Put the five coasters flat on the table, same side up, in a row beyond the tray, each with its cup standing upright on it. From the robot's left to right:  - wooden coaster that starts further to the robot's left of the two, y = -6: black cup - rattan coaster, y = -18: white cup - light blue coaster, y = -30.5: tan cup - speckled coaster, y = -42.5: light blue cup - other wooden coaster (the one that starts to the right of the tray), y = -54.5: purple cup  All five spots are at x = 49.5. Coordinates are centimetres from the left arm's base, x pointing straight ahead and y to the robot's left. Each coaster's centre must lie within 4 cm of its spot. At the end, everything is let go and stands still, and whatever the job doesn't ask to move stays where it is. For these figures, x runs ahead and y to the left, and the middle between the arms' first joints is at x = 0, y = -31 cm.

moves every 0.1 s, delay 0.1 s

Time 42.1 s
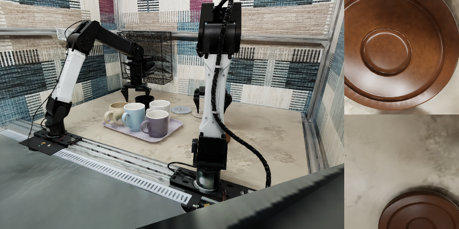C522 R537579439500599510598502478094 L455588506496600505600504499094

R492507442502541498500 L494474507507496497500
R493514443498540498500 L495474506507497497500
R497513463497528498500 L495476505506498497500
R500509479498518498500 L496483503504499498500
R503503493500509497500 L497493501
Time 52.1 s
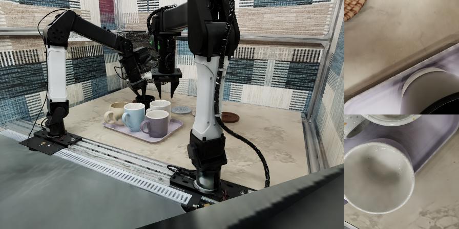C522 R494559435497599514599501513037 L465577487527596508549493413007

R504497499503501499500 L502470503
R504496500503501499500 L502478502
R503497499 L501486501
R503499499 L502486502
R502501499 L504486503502500497495
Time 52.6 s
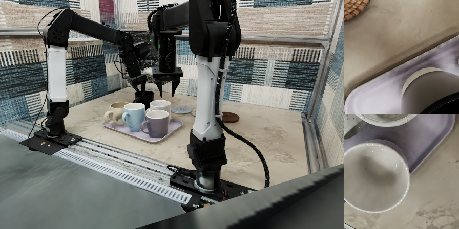C522 R495558435499599516599499512037 L465573487525596507550494413007

R501502499 L505485504502500497495
L505486504502500497495
L505489503502500497495
L502494502
L500498500
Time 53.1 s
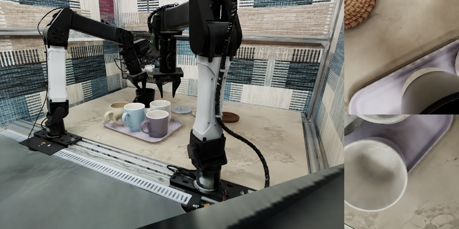C522 R496558434499599515599499512037 L466570488527596509549494413007

L500498500
L500498500
L500498500
hold
hold
hold
L500498500
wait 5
R499516508503500501500 L505501512
R498531516506500501500 L511500524500499500495
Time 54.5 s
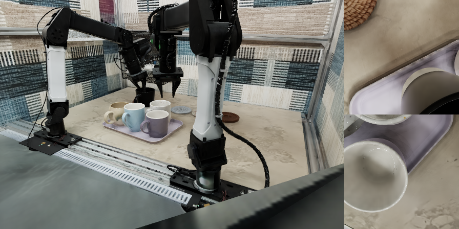C522 R496559434499599516599499512037 L466569488528596509549494413007

R497548522509500501500 L510499546500498500495
R496554529513500502500 L507504564499497500495
R496548528514500502500 L490510573498497502495
R495540526514500503500 L477512572497498504495
R495520524512500503500 L471512568496500504495
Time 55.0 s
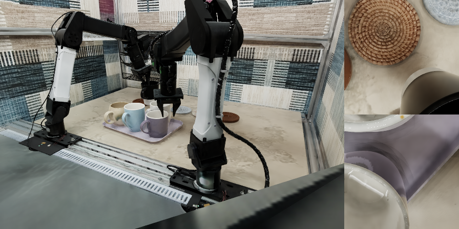C522 R496581436499598521599499511037 L467566513530594514556495417007

R496507520509499502500 L471510565496501503495
R497499517507499501500 L473511561496501502495
R499499511504499500500 L473513558495502502495
R500500507502499499494 L478521542494502503495
R501501505501499499494 L483528528493503502495
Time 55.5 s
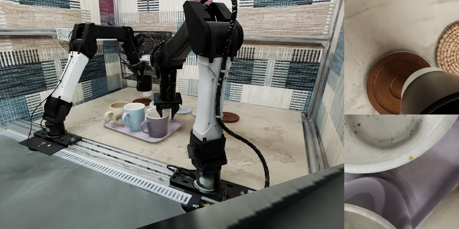C522 R494582440496596528599501511034 L456565543529594519561498420007

R501501504501500499477 L490531507492504503495
R501501503500500499480 L496528497492504502495
R500500503500500500478 L502524494494504500495
R499498504501500500488 L503524495495503500495
R498488505501500501495 L502526495495503500495
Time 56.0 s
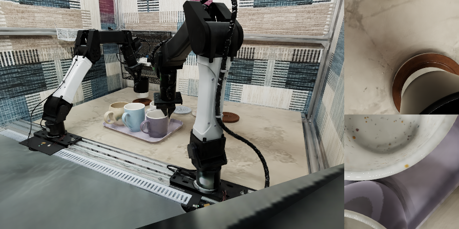C522 R495582441497595530599500512006 L453571546527595515560496420007

R497478506502500501495 L502522496496502500495
R498471504501500501495 L503516498497502500495
R498468502500500501495 L503512499498502499495
R498474501 L502510498498502499495
R499482499 L502510498497502500495
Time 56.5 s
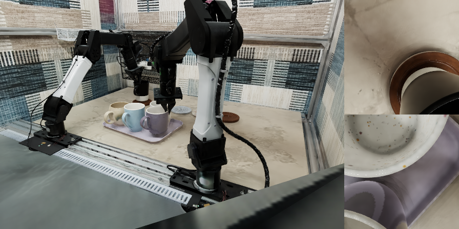C522 R495576442498596528599499512006 L453574546527595514560495420007

R499488499 L502511496497502500495
R498489501 L501510496497502500495
R496488503503500502495 L501510496497502500495
R496488504503500502495 L501509497497501500495
R496488504503500502495 L501508498
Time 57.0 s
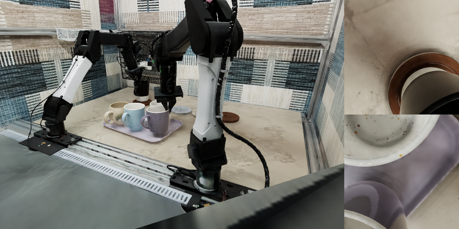C522 R496576440499596526599498512006 L453574545528595513559494419007

R496490504503500502495 L500508498
R497493502 L499508499
R498496500 L499506499
R499497500 L500504500
R499498500
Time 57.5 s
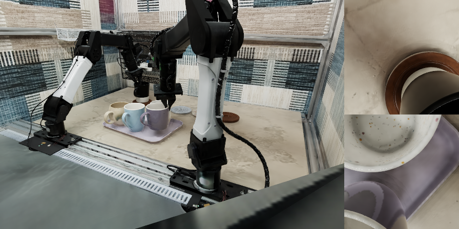C522 R495574442498596529599499512006 L453577545527595511559493419007

hold
hold
hold
R514500508 L500499500500500500514
R529500516 L500499500500500500514
R548500527500499500495 L500495501501500500524
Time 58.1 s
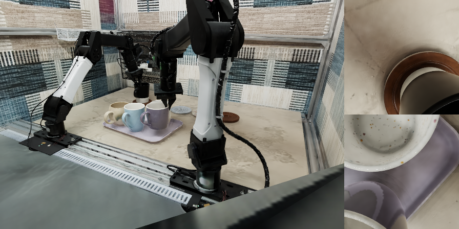C522 R498573443497596528599500511006 L454577545529595511558491419019

R560500534500497500495 L498492503503500501514
R563503537500494500495 L498477503505499499508
R562508537498491499495 L498463503506499497500
R559511536497490500495 L497446502509499494500
R558510537497489501495 L496432499510499491500
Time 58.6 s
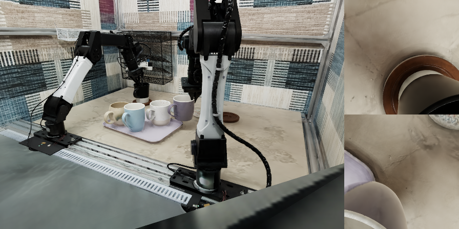C522 R527570457500595531600498506006 L455572546532594513558492419032

R558509536497489501495 L500433479510502491500
R559510534497490502495 L505437465510504492500
R559511533496490502495 L512460442507509497500
R558513531496490503495 L522481431504513501500
R556515529495491503495 L531499423501516505500
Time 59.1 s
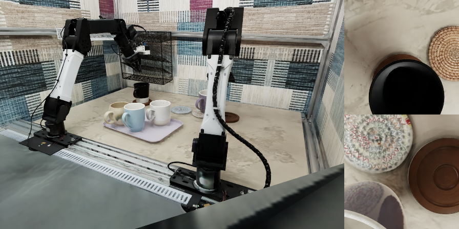C522 R555569475500594533599496510006 L457553530541590518551494414032

R553516526494491504495 L531506424501516507500
R539523518494492505495 L525506428502514509500
R526530511493493506495 L521503429504513509500
R506534498492494507495 L520500429505512509500
R495531495493495507495 L519502428504512509500
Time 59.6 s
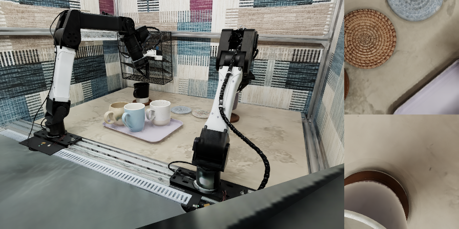C522 R576572485501594533599494514006 L472555496537593504526494404032

R490528494495496506495 L517504435504510510500
R490528495496496506495 L513508442503508511500
R492526496496497505495 L502508467503502510500
R493520499498497504495 L493506488503498508500
R493515500499498504495 L488506503503495506500
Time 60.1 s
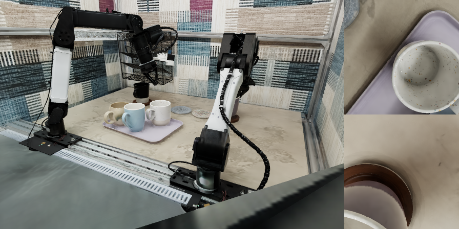C522 R575577484498596530599497516006 L482556472532595500509497400032

R493516499498498504495 L487505508503495505500
R493514498498498504495 L488505507503496505500
R493513498498498504495 L489504507503496505500
R493513497498498504495 L490503506503497504500
R492513497498498505495 L493501504502498503500
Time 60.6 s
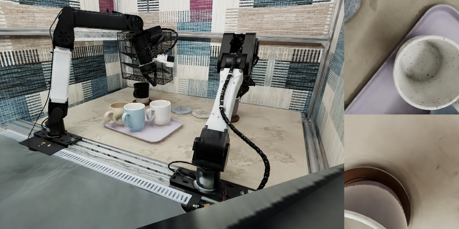C522 R575578484498595530599497517006 L480557473528596503512499401032

R493512497498498504495 L495500502
R495507499499499503495 L498498500
R497505499 L500498500
R499504499 L501497499
R499504499 L501498499
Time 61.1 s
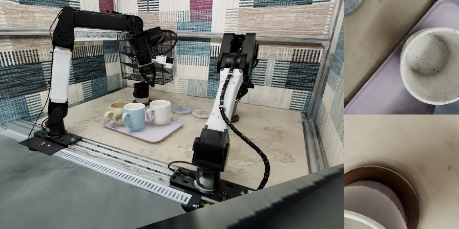C522 R574580484494596529598500518006 L479558474526596504513501401032

R500503499 L501498499
hold
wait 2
L512513501500500495500
L523527503501500492500
L532545504501500488500
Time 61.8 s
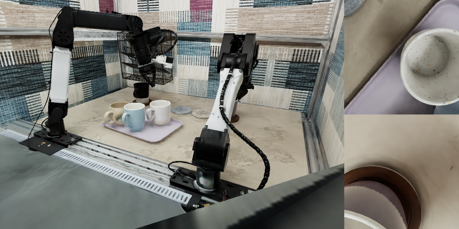C522 R574580483494596529598501518006 L479560474527596505514501401032

L539553506502500485500
L535550506502500485500
L531543506502500486500
L526526505502501488500
L522515504501501491500
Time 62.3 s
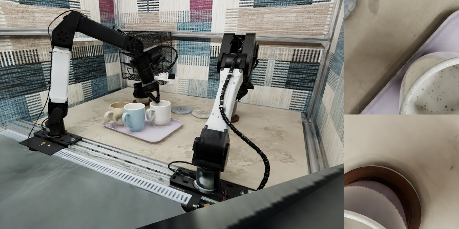C522 R574580483494596529598501518006 L484578475537593506515501401032

L518508503501501494500
L513508501500501497500
L509510500
L508511499
L506510498
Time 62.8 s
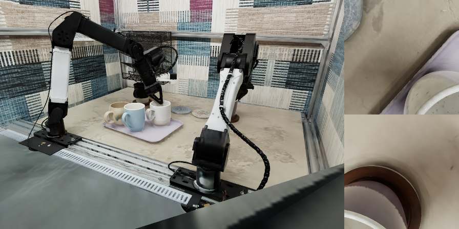C522 R574580483494596529598501518006 L487579476541591508515501401032

L505506498
L503501498
L502500498500501499479
L500500499500501500479
L500501499500500500488
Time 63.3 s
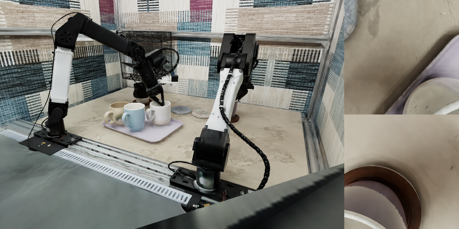C522 R574580483494596529598501518006 L489580476542591506514500401012

L499501501
hold
hold
L500499501500500500489
L501497502501500499489
L505487504501500498493
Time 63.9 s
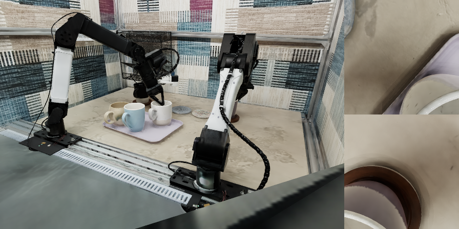C522 R574580483494596529598501518006 L489580475542591506514500401009

L510476505502500498493
L510470503501500499493
L510464502501500500493
L509466501
L507473500
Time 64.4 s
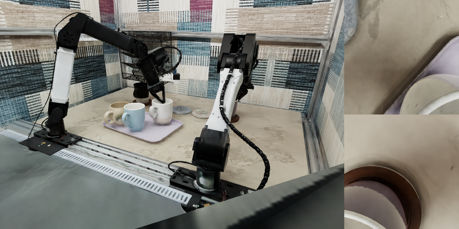C522 R574581483494596529598501518006 L491576476539592506514500401009

L504482500
L503485500
L505483501501500496493
L507482502501500495493
L507483502501500495493
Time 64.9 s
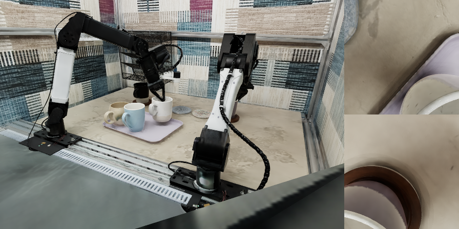C522 R574581483494596529598501518006 L490574476538592506514500401009

L507484502501500495493
L504489500500500496493
L502492499
L501494499
L501494499
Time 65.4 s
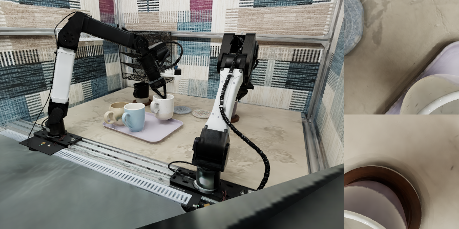C522 R574581483494596529598501518006 L491573476540592506514501401009

L501494499
L501494500
L500495500
L500497500
hold
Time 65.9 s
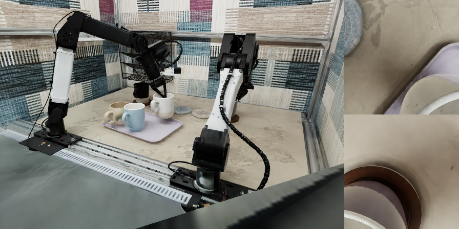C522 R574581483494596529598501518006 L492571476542591506514500401009

hold
L500502501
L500502501
L500502501
L500502501
L500502501
L500502501
L500502500
R500500500500500500514 L502502513
R500500500500500500514 L504502525500499501493
R500496501500500499525 L508502545500499501493
R501492502501500499514 L509505562500498502493
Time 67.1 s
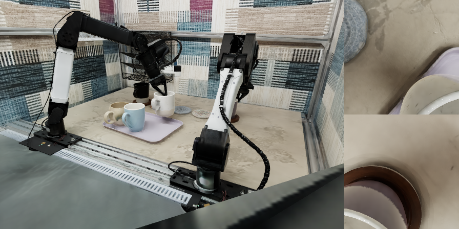C522 R574581483494596529598501518025 L493568481544589507516500401009

R501478502504500499507 L502510570500499504493
R502464502506500499500 L493513570499500505493
R500450500509500500500 L484513565498501506493
R498438498512499501500 L479513562497502505493
R490440492512501501500 L476513558496503505493
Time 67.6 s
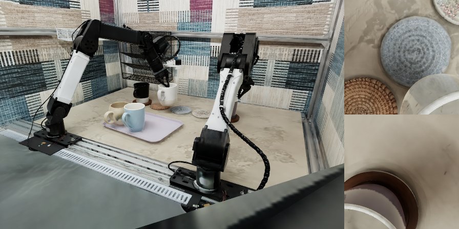C522 R573574485493594534598501519032 L493568513544589513524503403009

R484440488513502500500 L474514555496503505493
R469448482511504499500 L478521540495504505493
R457457481510506499500 L481528524494504505493
R443471481506508499500 L488531504493505505493
R434480482503509499500 L495530493494506504493
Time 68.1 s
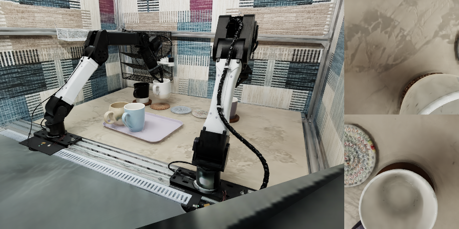C522 R560559476492591541599501515032 L484570535542589515527504404009

R434486480500512498500 L501526489495506503493
R437490477499514498500 L501526490495505502493
R440491475498516498500 L501523492496504502493
R441491474498517498500 L502520493497503501493
R441491474498518497500 L502516494497503501493
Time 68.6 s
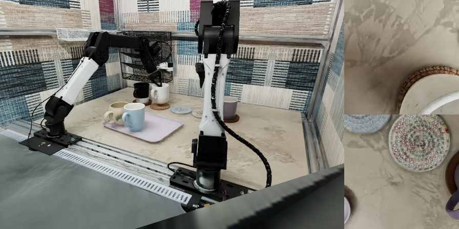C522 R529558467495593536600502509032 L484575533542590512525502403009

R441493472496518497500 L502513493497503502493
R441493470495518498500 L502509493497503501493
R442493469495519498500 L502509493497503501493
R442490468496519498500 L502509493497503501493
R442485469498520498500 L502509493497503501493
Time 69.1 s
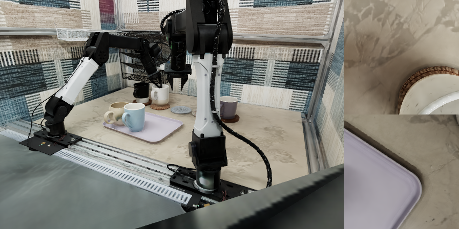C522 R499558456499596529600502498032 L484576533542590512525501403009

R442483472498520498500 L501509494497503501493
R443488474497520498500 L501509495498502502493
R450498474495519496500 L500509495498502502493
R456503472494518495500 L499509496498501502493
R479502481496515494500 L498507497
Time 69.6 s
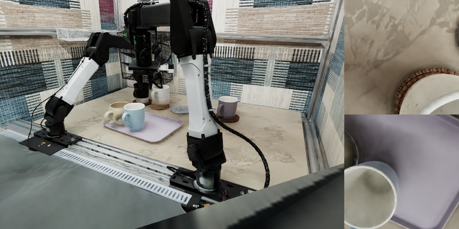C522 R470554445500597524599503485032 L485577532542590510522501402009

R497499491499512495500 L497504499
R510497499501509495500 L498503499
R513496503502506495500 L498503499
R511496504503504495500 L498502500
R510496505503503496500 L498502500
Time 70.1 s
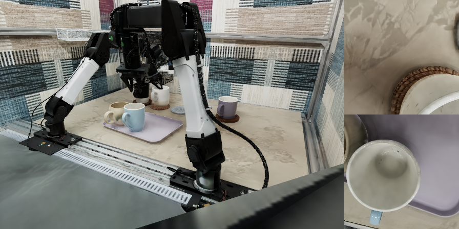C522 R467555441503598521597501478032 L485578532541591509522500402009

R508496505502503497500 L499502500
R505497503502502498500 L499502500
R503498502 L499501501
hold
hold
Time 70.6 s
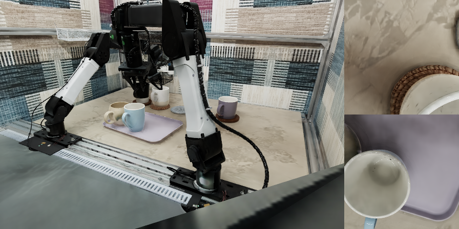C522 R469553443507597524597499475032 L484578531541591509522500402009

R499502499
R499502499
R499502499
R499502499
R499502499
R499502499
hold
R500502499
R503517506500499499500
R505531514502499499500
R505548519504499499500
R503552526507500501500
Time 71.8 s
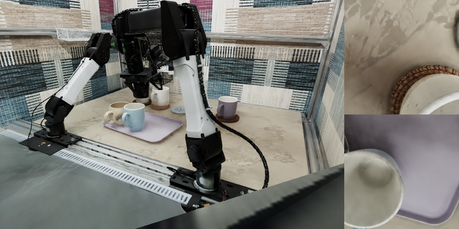C522 R472564443511597520597494475032 L484579531541591509522499402009

R498544524509499503500
R493535522511499504500
R492518518510499504500
R493505515508499503500
R494496512506499502500
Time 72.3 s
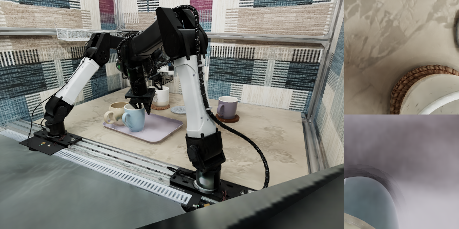C522 R472579447510596525597497474032 L484579531541591509522499402009

R497495508504499501500
R498496506503499500500
R498496505
R498496504
R499497503
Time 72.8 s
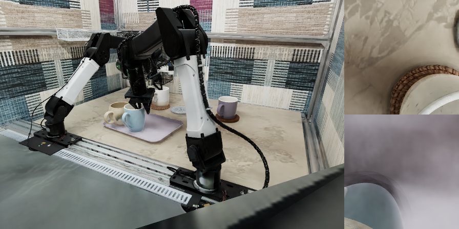C522 R472579448510596527597498475032 L484579531541591509522499402009

R499497503
R499497502501500501479
R499497502501500501479
R499497501501500501489
R499497501
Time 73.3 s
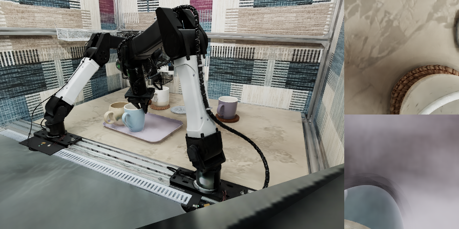C522 R472579449509596528597498475012 L484579531541591509522499402009

R499498501
R499498500
R499496501501500501489
R498494502501500501489
R499484501502500502494
R499474501502500502494
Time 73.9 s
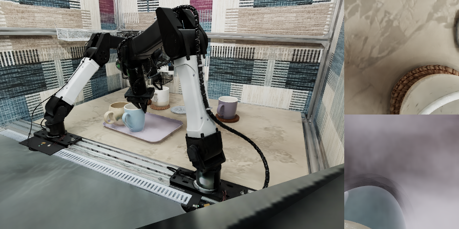C522 R471579449509596528597498475007 L484579531541591509522499402009

R501469498501500501494
R502466496500500501494
R503475495
R504483494
R503488495
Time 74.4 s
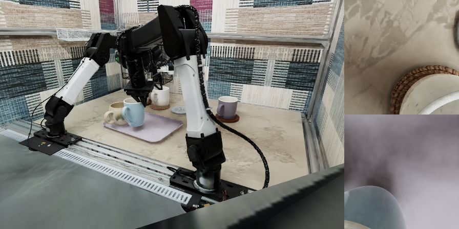C522 R472572448510596527597496475007 L485579532541591509522500402009

R501488497
R500487499502500502494
R499487499503500503494
R499488500503500503494
R499489501503500503494
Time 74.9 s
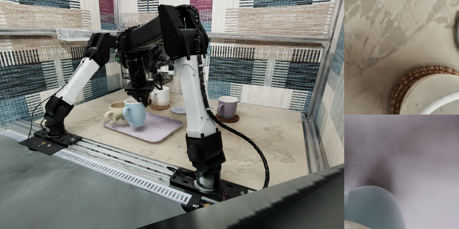C522 R473571447510596527597496475007 L485579532541591509522500402009

R499495501
hold
R498503501
R498503501
R498503501
R498503501
R498503501
R499503500
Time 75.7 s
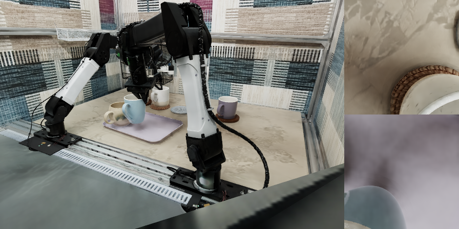C522 R472569448509595529597499475007 L485579532541591509522500402009

R499502500
R500502500
R501503500
R500502500
R514501508 L500500500500500500514
R528500516 L500500500500500500512
R547501527 L500496500501500500522
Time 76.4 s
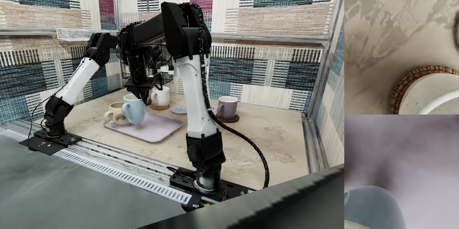C522 R474569449508596528597499476007 L485577532542590509522500402020

R560502534500501499494 L499496499500500500512
R565502535 L498483499501500498508
R564501535 L498469499502500496500
R561501535499496500494 L497456496502500493500
R558501537500495500494 L496445493502500490500
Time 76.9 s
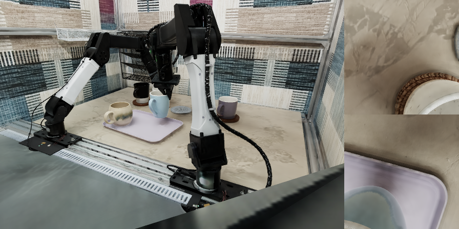C522 R502569463510596527595498469007 L487572533546588511521501402032

R557501541500495500494 L488445485503499492500
R557502540500495500494 L482448480504499494500
R558502540499495501494 L473462469504498498500
R559502538499495501494 L469477462504497501500
R557502536498495501494 L465494456504496505500
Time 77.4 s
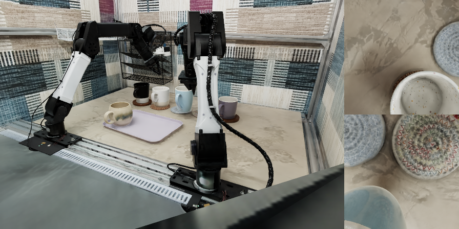C522 R529568481511595529595499468007 L480553524553584515521504402032

R555503533497495501494 L463502456506494507500
R542510524497495501494 L462506453508494508500
R529517515496495502494 L461507451509493509500
R511520502495495503494 L457506451509492510500
R500517500497496503494 L455507451509491511500
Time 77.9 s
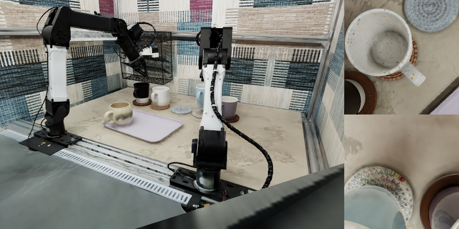C522 R549571492512595528595497469007 L465553502545587522523512404032

R494514499499497503494 L451510449509491512500
R494514500499498503494 L448514447508490513500
R494512500 L445517445506489514500
R495507502 L442520444505488516500
R495506501 L444525449503487519500
